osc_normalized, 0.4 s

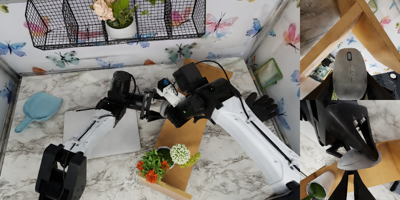R 399 -105 163, 20 30 -93, 54 -83 -15, 13. L 441 -96 149, -27 -96 -11, 67 -27 69, 63. Camera 151 1 767, 47 -6 -88, -12 -99 0

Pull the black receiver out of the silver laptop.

[0.041, 0.035, 0.022, 0.043, -0.051, 0.013, 1.00, 0.020, 0.018, -0.001, 0.001, 0.000, 0.016, -0.09]
